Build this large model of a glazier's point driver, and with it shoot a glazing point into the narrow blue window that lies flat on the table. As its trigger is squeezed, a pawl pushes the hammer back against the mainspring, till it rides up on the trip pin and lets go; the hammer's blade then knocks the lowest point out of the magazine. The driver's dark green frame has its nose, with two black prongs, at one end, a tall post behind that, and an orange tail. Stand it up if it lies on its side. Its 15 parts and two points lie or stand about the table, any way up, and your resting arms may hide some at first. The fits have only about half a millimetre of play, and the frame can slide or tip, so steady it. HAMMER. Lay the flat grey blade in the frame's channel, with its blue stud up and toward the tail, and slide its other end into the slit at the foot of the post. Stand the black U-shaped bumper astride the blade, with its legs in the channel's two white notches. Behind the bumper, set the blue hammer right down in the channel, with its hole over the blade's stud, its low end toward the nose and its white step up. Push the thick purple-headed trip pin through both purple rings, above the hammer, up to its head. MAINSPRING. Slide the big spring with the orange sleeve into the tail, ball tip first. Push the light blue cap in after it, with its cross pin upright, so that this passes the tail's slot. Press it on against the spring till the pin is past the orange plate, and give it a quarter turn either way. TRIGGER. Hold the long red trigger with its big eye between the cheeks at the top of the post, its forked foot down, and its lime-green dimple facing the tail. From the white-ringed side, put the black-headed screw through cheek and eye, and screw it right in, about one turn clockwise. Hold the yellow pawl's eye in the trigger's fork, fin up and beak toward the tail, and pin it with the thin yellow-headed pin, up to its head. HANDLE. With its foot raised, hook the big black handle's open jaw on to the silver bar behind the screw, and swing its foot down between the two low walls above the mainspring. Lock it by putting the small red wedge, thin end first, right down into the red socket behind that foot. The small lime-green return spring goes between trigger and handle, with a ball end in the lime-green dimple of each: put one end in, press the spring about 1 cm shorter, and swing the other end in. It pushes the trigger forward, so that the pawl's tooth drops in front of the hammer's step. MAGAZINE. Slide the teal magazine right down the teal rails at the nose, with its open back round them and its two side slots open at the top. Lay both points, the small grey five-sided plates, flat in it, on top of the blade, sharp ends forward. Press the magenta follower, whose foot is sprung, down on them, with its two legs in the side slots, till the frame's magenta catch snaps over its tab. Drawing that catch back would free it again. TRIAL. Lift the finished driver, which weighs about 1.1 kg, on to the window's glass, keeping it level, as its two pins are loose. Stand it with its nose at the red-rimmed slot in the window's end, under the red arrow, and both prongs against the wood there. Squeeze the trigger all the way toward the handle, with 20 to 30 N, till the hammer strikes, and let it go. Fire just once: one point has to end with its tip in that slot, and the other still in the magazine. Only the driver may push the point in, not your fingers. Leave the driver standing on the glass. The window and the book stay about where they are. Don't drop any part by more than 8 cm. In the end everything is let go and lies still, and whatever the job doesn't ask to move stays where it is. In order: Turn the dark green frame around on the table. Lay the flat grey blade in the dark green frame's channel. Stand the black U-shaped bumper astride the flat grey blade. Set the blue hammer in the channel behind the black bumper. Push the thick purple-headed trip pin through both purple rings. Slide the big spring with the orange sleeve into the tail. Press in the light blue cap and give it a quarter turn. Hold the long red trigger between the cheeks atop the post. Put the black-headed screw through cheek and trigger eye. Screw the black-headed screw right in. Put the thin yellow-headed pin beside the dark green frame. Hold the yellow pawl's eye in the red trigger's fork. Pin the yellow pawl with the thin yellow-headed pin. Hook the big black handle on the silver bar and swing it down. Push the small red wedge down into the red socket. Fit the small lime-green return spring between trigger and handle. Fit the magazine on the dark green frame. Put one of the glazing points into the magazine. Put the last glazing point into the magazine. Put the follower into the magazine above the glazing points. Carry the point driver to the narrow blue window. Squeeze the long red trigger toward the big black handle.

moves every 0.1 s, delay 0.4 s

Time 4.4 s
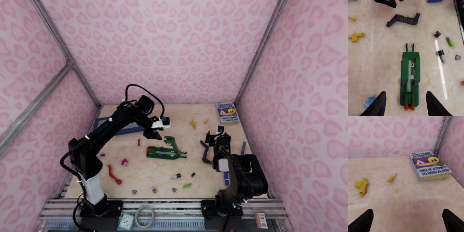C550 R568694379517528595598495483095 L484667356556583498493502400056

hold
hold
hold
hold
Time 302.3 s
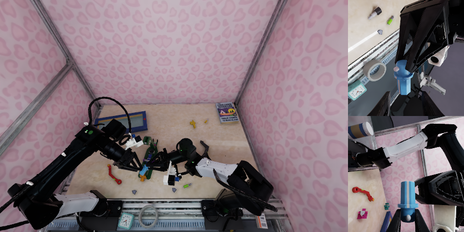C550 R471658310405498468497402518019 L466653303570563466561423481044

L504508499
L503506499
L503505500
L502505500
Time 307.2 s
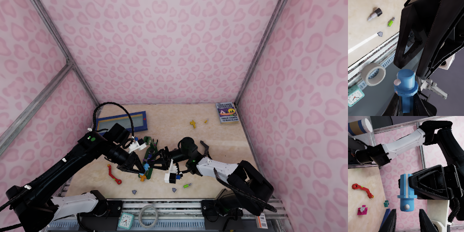C550 R474657313405497470497402517032 L469657302570564469561423481019

R522503507488502497500 L495524495508497521490
R521506512482505496500 L492528496511496525490
R521507515478506496500 L490530499513494527490
R513511518476507497506 L489531502514493528490
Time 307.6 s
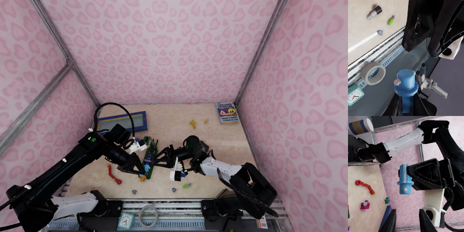C550 R480657316404497471497402519032 L469658300567566467564426480019

R506517521475507497506 L488532504515492529490
R497525525474508497505 L488533505515491529490
R493528529474509498500 L487533506515491530490
R490528531475511498500 L485533508515491530490
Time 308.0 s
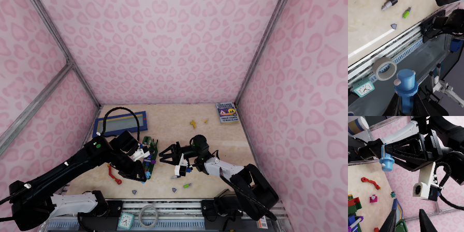C550 R486659322402496480497407536034 L469665295549582472578444473019

R489527533476512499500 L481533509516491530490
R489523534477513499500 L476533511516491531490
R488521537478513500500 L472533511516492531490
R487520538478513500500 L468534512516493532490
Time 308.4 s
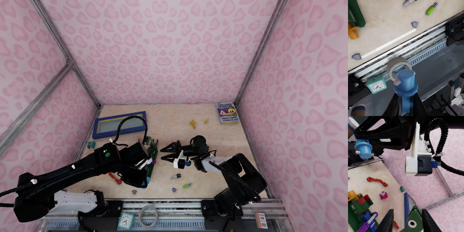C550 R484669330401496487495421561039 L469674292527595482590469468019

R487522538478513499500 L466534512516494533490
R488523537477513499500 L466532512517495532490
R488524537477513499500 L466531512517495532490
R488526537477513499500 L466529512517496532490
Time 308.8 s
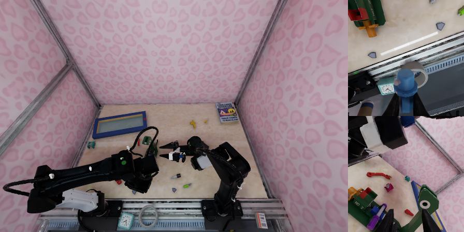C550 R481679341400498500501438579039 L467684291503600493595495470019

R488527536476513498500 L465527512517497533490
R489523529480511498500 L466526513517497533490
R491520522483508498500 L466525513517498532490
R494514512489505499500 L470513513514499525490
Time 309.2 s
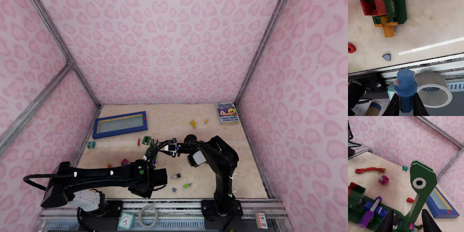C550 R477687352401502512510458590039 L462696291477597503594523473019

R496510506493503499500 L475510515513500522490
R497506502496502499500 L480507516512501519490
R497503501 L482509516511501519490
R497503500 L485504514510502515490
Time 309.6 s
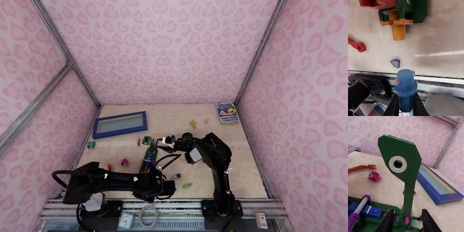C550 R475693360402506520518473595039 L457707292453588510585548479019

R497502499 L488501514509502513490
R497502499 L489498515509502511490
R498501500 L489499515508502512490
L488499515508502512490
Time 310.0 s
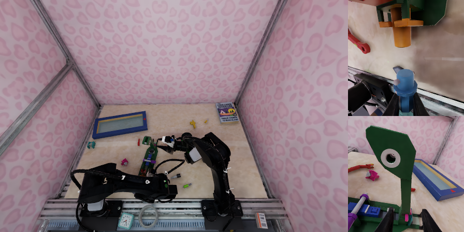C550 R475694361403507522519476595039 L455713293443581514579559483019

L489497514507502512490
L489497514507502512490
L489496513507503512490
L488495513507503511490
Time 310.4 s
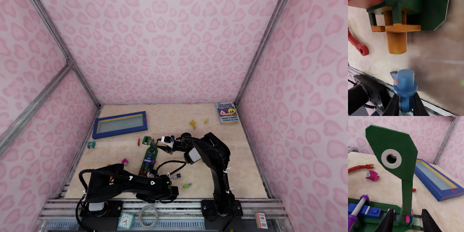C550 R474694360403507522519476595039 L455716294440578515577562485019

L488495512506503510490
L488495511505503509490
L488495510505503508490
L488495510505503508490
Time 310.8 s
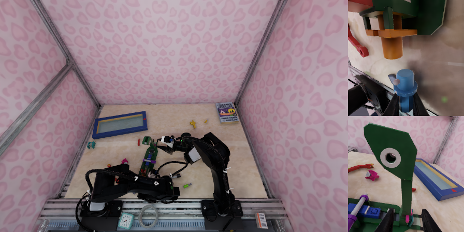C550 R474694361403508522519477595039 L455717295437576517575565486019

L488495510505503508490
L489495509504503508490
L490494506503502507490
L492494503501501505490
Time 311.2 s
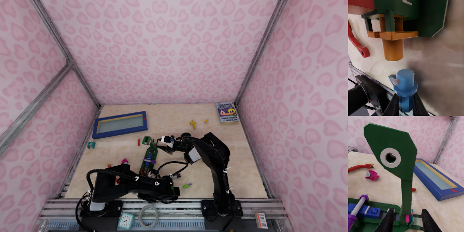C550 R474694361403508522519477595039 L455717296436575518574566487019

L493494501500500504490
L494494500500500503490
L495495500
L496497500
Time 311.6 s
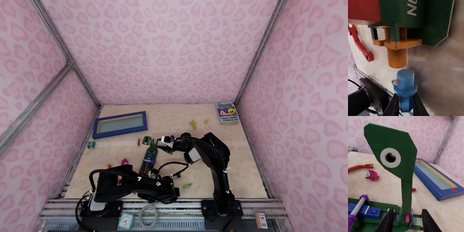C550 R474694361403508522519477595039 L454717298434572522571569487019

L498498500
hold
hold
hold
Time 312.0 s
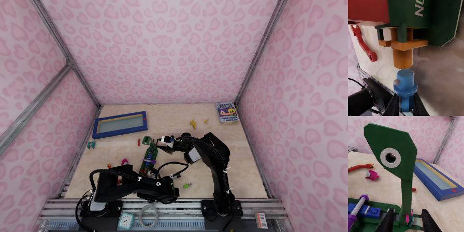C550 R474694361403508522519477595039 L453716298432570523569571487019

hold
R498500500
R495500501
R489501502
R485501504
R483502504
R484502505
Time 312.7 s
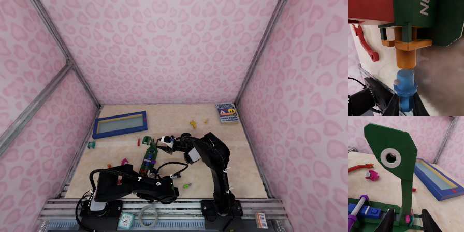C550 R474694360403508522519476595039 L452716298432569522568572487019

R487502505
R490502505
R491502505
R492502504
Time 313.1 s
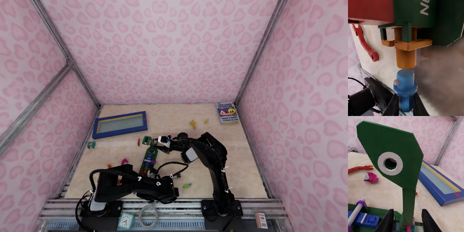C550 R468694361402507521518475595039 L452716298432569522568572487019

R492501503
R493501503
R494501503
R496501503
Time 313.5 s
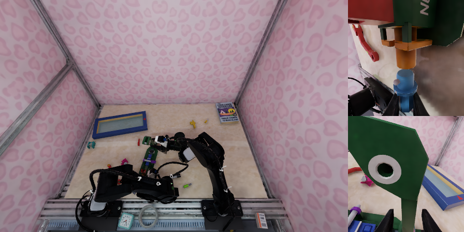C550 R465695362403507521519475595039 L452716298432569522568572487019

R498501502
hold
R499499502
hold
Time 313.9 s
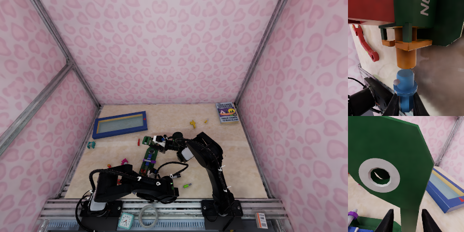C550 R463695362403508521519476595039 L452716298432570522569572487019

hold
hold
hold
hold
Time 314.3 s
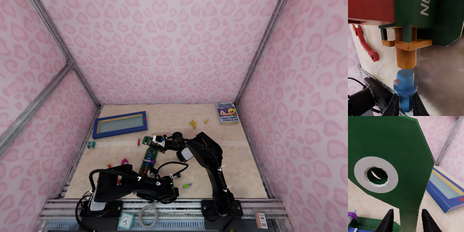C550 R463695363403508522519476595039 L452716298432570522569572487019

R500500500500500500461
R500500500500500500461
R500500500500500500483
R500500500500500500484
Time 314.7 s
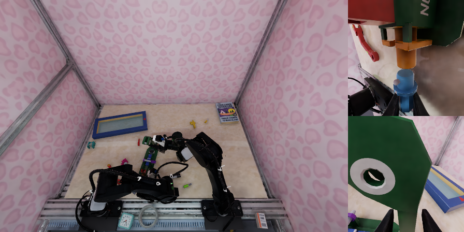C550 R463695363403508522519476595039 L452716298432570522569572487019

R500500500500500500484
R500500500500500500484
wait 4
L501500503
L501500507
L502500510
L504500512
L504500509
L504501509
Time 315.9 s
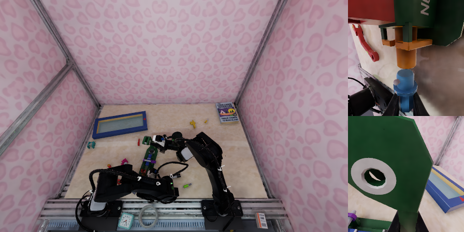C550 R462695363403508522519477595017 L452716298432570522569572488019

L502501510500503501490
L502501510
L503501512501503501490
L503502512501504501490
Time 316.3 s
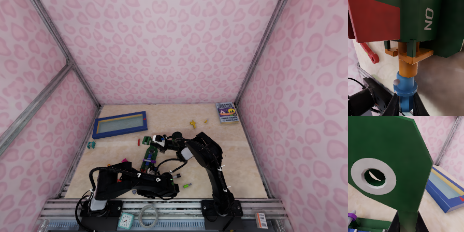C550 R462695363403508522519477595017 L453715300432571520570571489019

L503502511500504501490
L502502509500504501490
L502503507500504501490
L502503506501504501490
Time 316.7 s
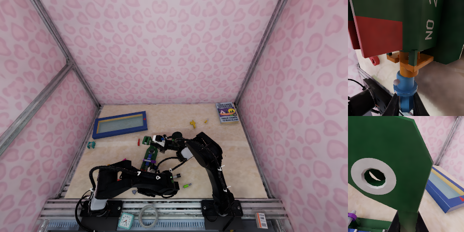C550 R462695363403508522519477595017 L453715302432571520571570490019

L502503506501503501490
L502503506501503501490
L502503505
L502503503
